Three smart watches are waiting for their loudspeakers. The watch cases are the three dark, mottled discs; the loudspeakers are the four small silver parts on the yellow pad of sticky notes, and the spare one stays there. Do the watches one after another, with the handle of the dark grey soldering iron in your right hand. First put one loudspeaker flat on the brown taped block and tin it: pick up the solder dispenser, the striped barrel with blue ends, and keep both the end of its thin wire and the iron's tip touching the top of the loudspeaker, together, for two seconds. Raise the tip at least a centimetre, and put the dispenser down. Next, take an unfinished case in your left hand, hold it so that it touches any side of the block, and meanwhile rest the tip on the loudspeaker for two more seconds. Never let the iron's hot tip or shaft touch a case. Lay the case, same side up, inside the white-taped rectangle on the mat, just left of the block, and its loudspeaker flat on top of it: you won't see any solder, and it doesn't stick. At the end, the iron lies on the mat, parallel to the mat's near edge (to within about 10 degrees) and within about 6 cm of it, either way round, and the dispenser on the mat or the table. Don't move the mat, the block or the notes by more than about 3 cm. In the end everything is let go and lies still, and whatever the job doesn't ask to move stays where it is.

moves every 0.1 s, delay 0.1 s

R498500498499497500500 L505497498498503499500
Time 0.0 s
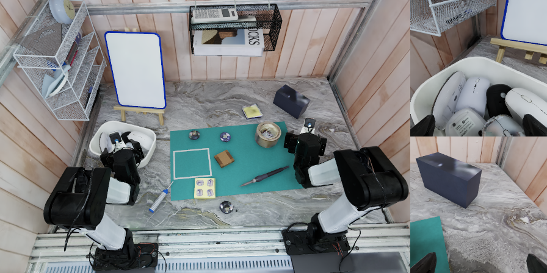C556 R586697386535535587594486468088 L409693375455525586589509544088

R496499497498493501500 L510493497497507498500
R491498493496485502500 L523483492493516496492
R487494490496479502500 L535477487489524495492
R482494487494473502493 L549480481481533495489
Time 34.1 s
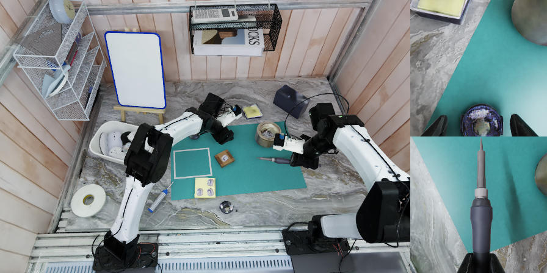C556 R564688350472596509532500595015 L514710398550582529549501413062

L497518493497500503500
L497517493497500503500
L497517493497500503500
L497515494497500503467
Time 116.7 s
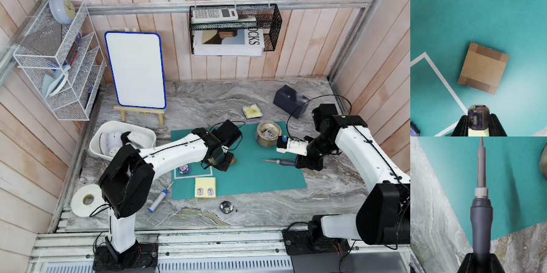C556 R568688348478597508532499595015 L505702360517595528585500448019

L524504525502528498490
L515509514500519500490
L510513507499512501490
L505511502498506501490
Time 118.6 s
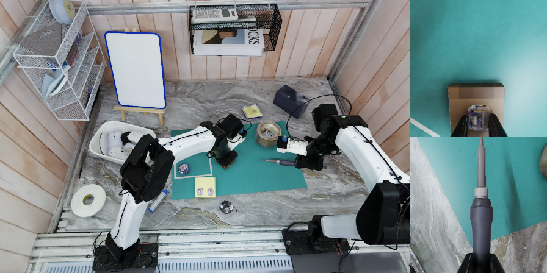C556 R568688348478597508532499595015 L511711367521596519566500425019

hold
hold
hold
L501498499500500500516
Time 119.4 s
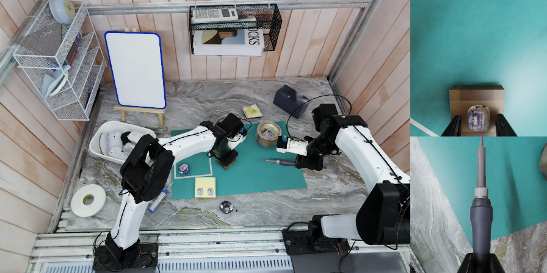C556 R568688348478597508532499595015 L512710368522596519566500425033

L498486496
L490476491499499501500
L483467486
L464470473502496499500
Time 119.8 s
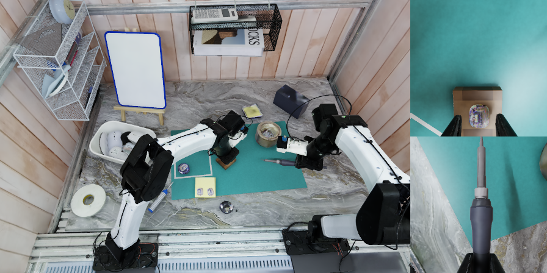C556 R568688348478597508532499595015 L512708368522596520566500425033

L447473463504494496500
L431482455506492494500
L430486460509491492500
L432489462511490490500
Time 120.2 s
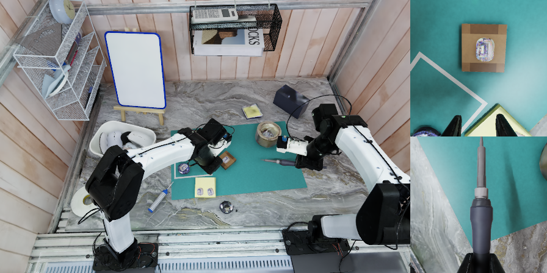C556 R568688348478597508532499595015 L494703354522595521570500428033

L434491463512490490500
L435492462512491490500
L434493461512491490500
L437496461510493492500
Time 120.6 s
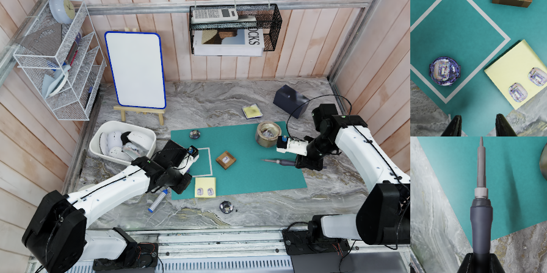C556 R568688348478597508532499595015 L470700340527590534577500437033

L441499461509494494500
L453510464504497497500
L463521465500500499500
L481526473497503500500
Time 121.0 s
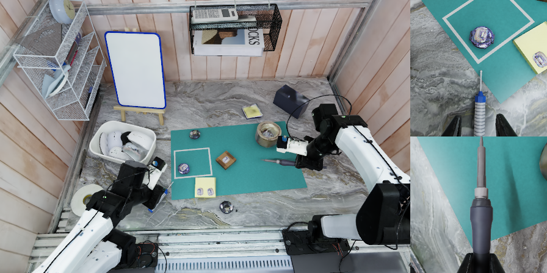C556 R568688348478597508532499595015 L451697332530581551585502447033

L493528480495505501500
L502519487496506500500
L503511492498505500500
L503507494499503499500
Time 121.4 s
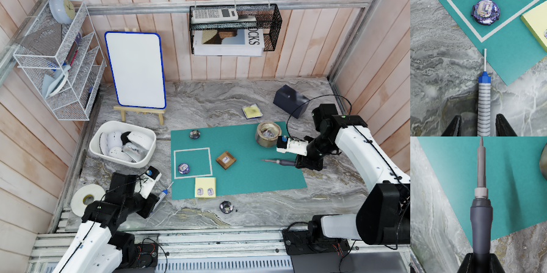C556 R568688348478597508532499595015 L447702328530583548584501445033

L502506495
L501506495
L501506495
L501504496
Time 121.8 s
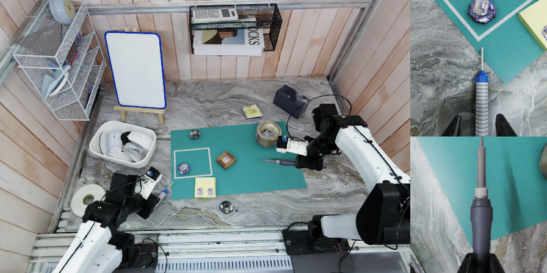C556 R568688348478597508532499595015 L447703327531583547583500444033

L501502498
hold
hold
hold
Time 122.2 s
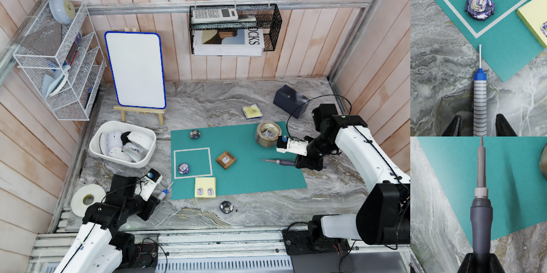C556 R568688348478597508532499595015 L447704326532583547583500444033

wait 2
L500506500
L500512499
L500517499
L501517501
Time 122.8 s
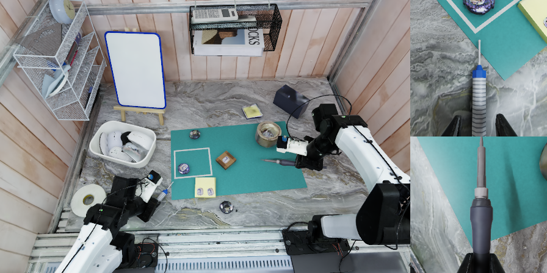C556 R568688348478597508532499595015 L447707325531584545583499444033

L501513504
L501509505
L501506506
L501505506
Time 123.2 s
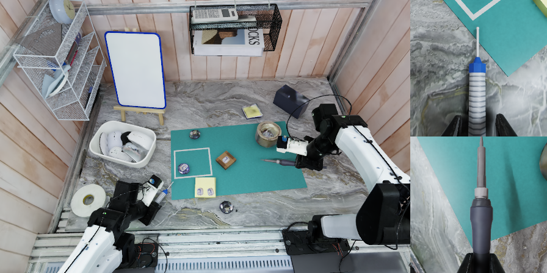C556 R568688348478597508532499595015 L447713324531584545583499444033

L501504505
L501503504
L500502504
L500501503
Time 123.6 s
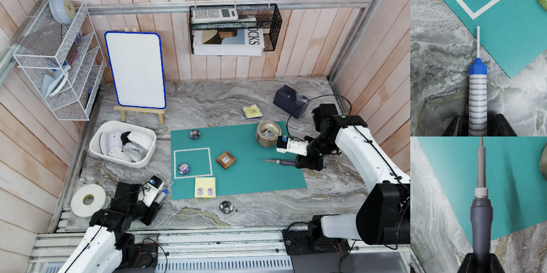C556 R568688348478597508532499595015 L447714325532583546583500444033

L500500502
hold
hold
hold
L500500501500500501466
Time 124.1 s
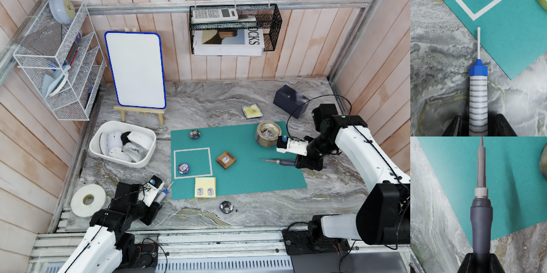C556 R568688348478597508532499595015 L447714325532583547583500444033

L500500501500500501466
L500500501500499501484
L499500501500499501484
L499500501500499501484
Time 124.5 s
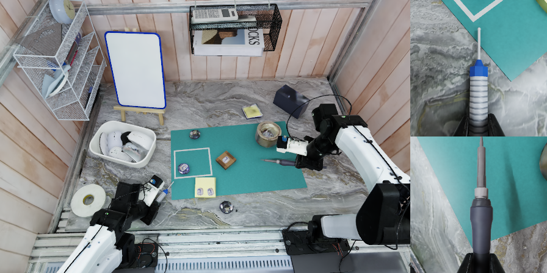C556 R568688348478597508532499595015 L448714326532583547583500444016

L498500501
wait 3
L499493500
L499487500
L500469500
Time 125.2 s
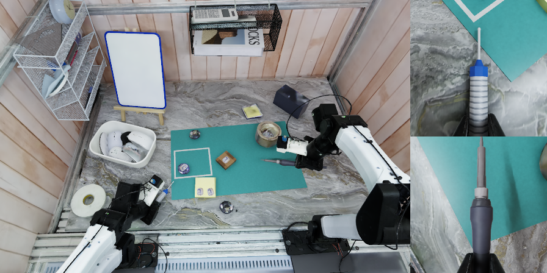C556 R568688348478597508532499595015 L447714326531583546583500444016

L501452501
L509445505501502499490
L515450504498502500490
R495501502 L530470509493505502490
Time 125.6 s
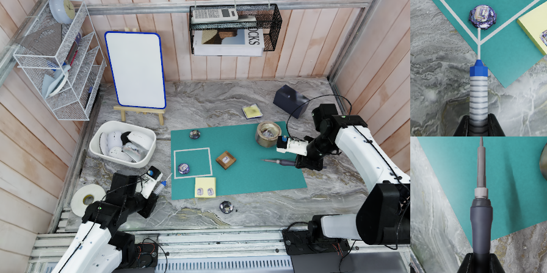C556 R568688348478597508532499595015 L449699328531581549582502444016

R490502504 L541485516491505504490
R478504509501501501490 L553494528491505505490
R467507513 L561492538494505505490
R459509518501502500490 L567486547498505503490
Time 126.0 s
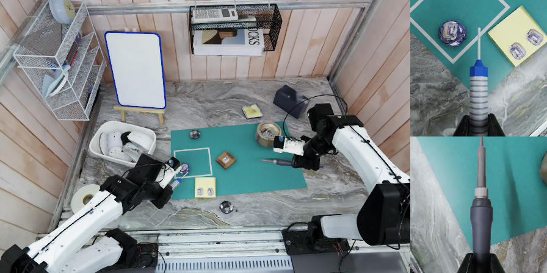C556 R564688348478597508530499595015 L463697331529590532575499434016

R456510521502504500490 L570485549500506502490
R456510524503505500490 L564486544501506501490
R456509527505506500490 L557491537499506502490
R463512526505506500490 L539502525499505503490
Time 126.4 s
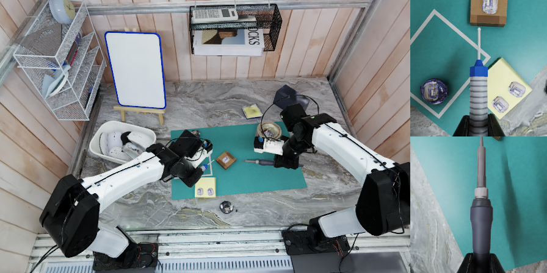C556 R549692351477597506527501596015 L485696346526593525570500428016

R470514524505506500490 L526510515498504503490
R482512520504506500490 L510514504498502502490
R488510516504505500490 L504511502
R493505512504503500490 L503503503
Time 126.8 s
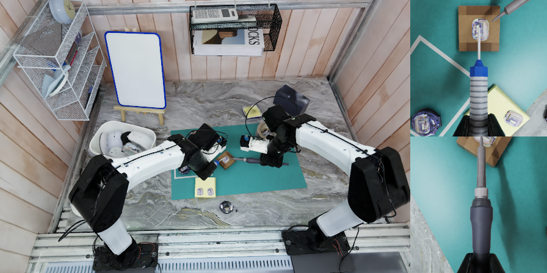C556 R540697355478597508530499595015 L493701351524595522567500426016

R496503509503502500490 L503500502
R498503506
R499504504
R499504503 L500502499
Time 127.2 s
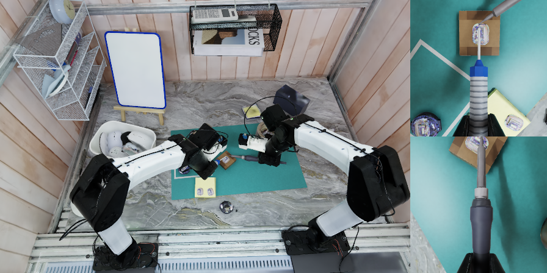C556 R539697357477597511531497595015 L493700352525594523567500426016

R500504503 L500502499
R500504502 L500502499
R500503501 L499502499
hold
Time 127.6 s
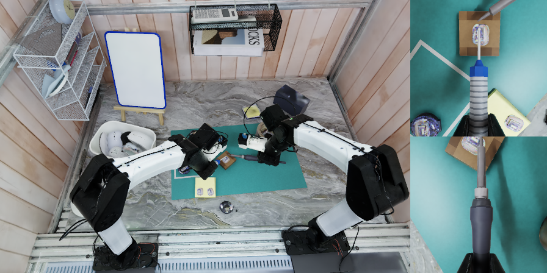C556 R539697358477597512532496595015 L494701352525594523567500426016

hold
hold
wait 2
R499505498498500499490 L499503499499500501490
R498508498497500498490 L499507499499500502490
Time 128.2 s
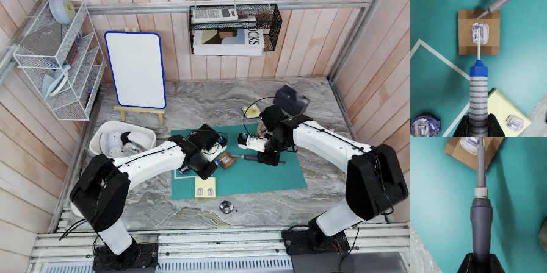C556 R539698358478597512532496595015 L493701351525594523567500426016

R498510497496500498490 L498510498498500503490
R499509498496500498490 L498511498498500503490
R500506499 L498509498498500502490
R501504500 L498507498
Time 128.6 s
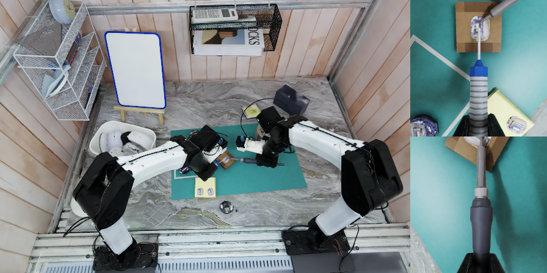C556 R539701357480598507532499595015 L493704351523595521567500426016

L499505499499500501490
L499504499
R501502499 L499504499
R501501499 L498504498
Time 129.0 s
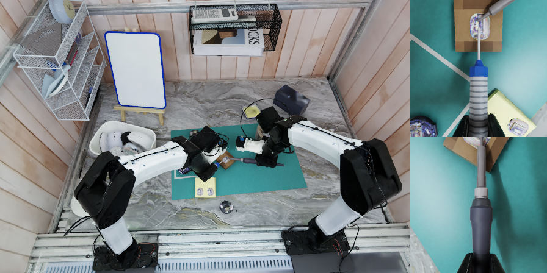C556 R538702357480598508532499595015 L493705351523595521567500426016

R501501499 L498504498
R501501499 L498504498
L498504498
L498504498
L498503498
L498503498
L497503498
L497503497
L498503497
L498503497
L498503498
L498503498
L498503497
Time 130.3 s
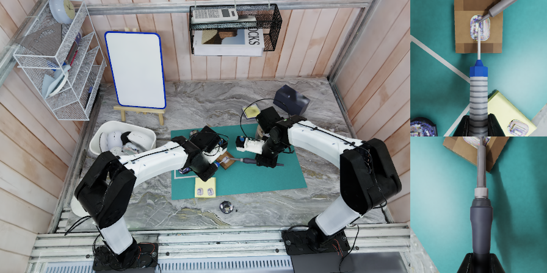C556 R538702357480598507532499595015 L493705351523595521567500426016

L498503498
L498503498
L498502498
L499502499
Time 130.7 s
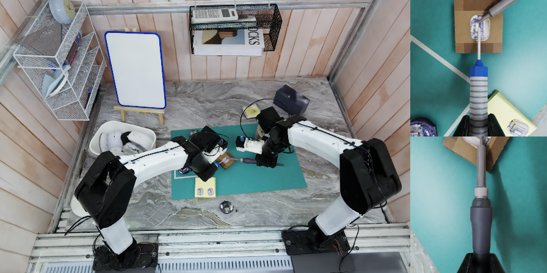C556 R538702357480598507532499595015 L493705351523595521567500426016

L499502499
L499502499
L499502499
L499502499
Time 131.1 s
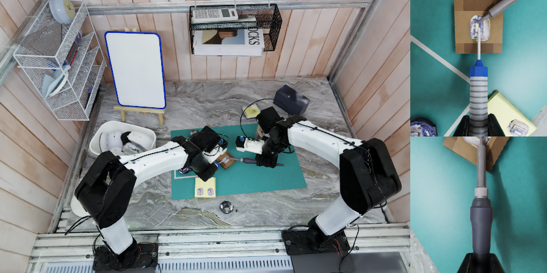C556 R538702357480598507532500595015 L493705351523595521567500426016

L499502499
L499502499
L499502498
L498502499
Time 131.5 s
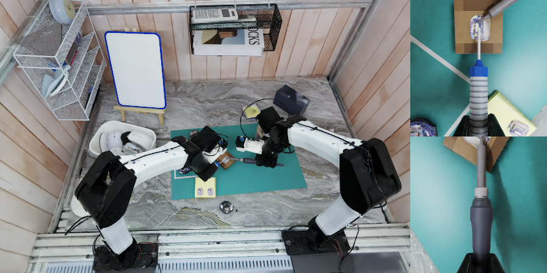C556 R538702357480598507532500595015 L493705351523595521567500426016

L499502498
L499502498
L498502498
L499502499
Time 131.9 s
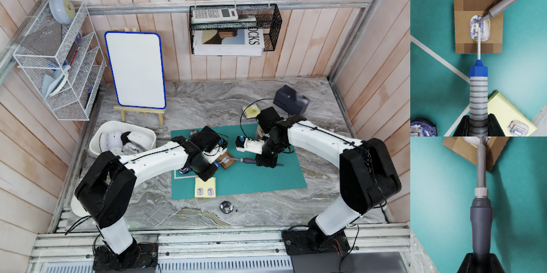C556 R538702357480598507532500595015 L493705351523595521567500426016

L499502499
L499502499
R500497501 L499499499
R500494502502500501490 L499495500500500500490
R499487503504500502490 L500488501502500498490
R498481504507500503490 L501482502504500497490
R497472506510500505490 L499471502506499494490
R496464508513500506490 L497461502509499491490
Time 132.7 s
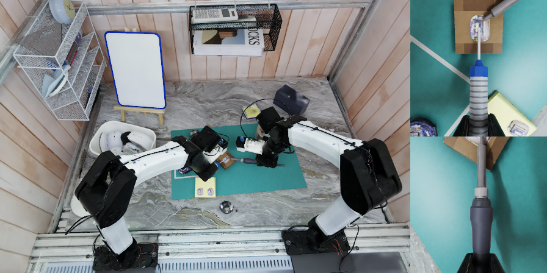C556 R539701357480598508532499595015 L493705351523595521567500426016

R502466506511500506490 L482462494511496489490
R508472502508500505490 L471465489514495487490
R520479496503499502490 L454473483516492485490
R529483490500499501490 L445477483518489484490
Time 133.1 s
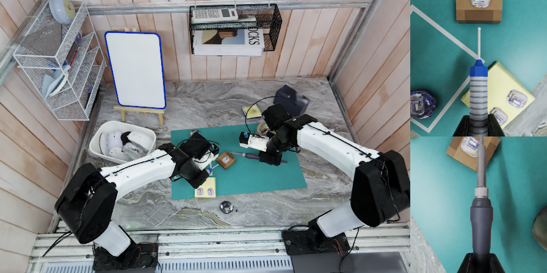C556 R541694358477596516533493594015 L483703343523595522568500427016

R535486484498498500490 L441480482520488484490
R537488480497497501490 L442480483521488484490
R536490478496496501490 L449481487521491485490
R534490477495495501490 L454484487519493487490
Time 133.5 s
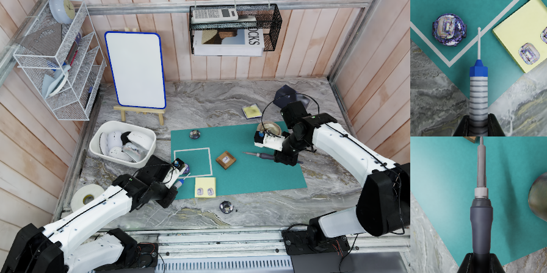C556 R554691355480597513536494593015 L459703331526590536579501439016

R528491479496495501490 L469497489514497491490
R522492481497494501490 L482509490509501494490
R513492486498495502490 L497515495505505496490
R507493489499495502490 L504513502505505496490
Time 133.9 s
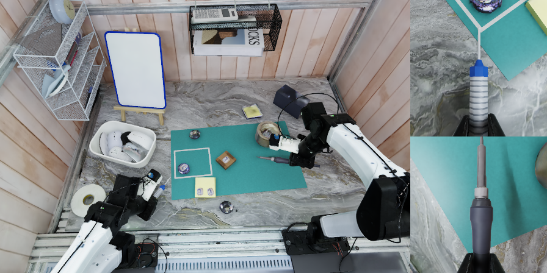C556 R565690350483598508536498593015 L446708325527586544585501447016

R501493493500496503490 L508504511509504496490
R498493496502497503490 L509498517511503495490
R496493499503498503490 L508496518512502495490
R496493500503498503490 L506498514509502496490
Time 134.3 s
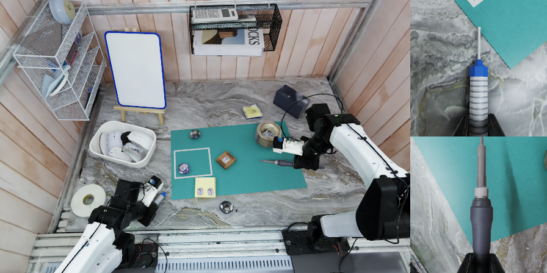C556 R567690348483598505533501594015 L446714323529586541583499444016

R496493500503499503490 L504498511507501497490
R496493500503499503490 L503499508506500498490
R496494500502499503490 L502499506505500498490
R497496500 L501498504505500498490
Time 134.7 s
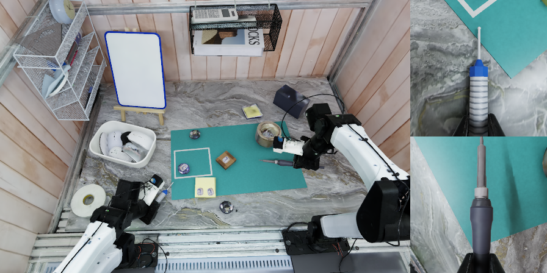C556 R566689348482598507532500595015 L447714325531584544582499443016

R499498500 L500498503504500499490
R500499501 L501498503504500499490
L501498503504500499490
L500498503503500499490
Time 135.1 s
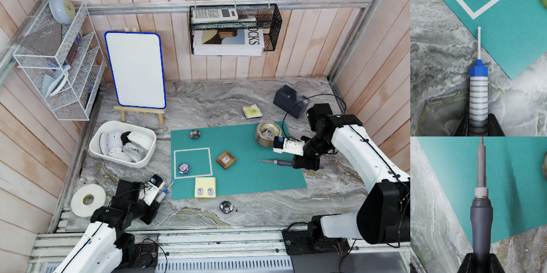C556 R566688348480598507532500595015 L447714326531584545582500443016

L500497502503500499490
L500497502
L500497502
L500497502
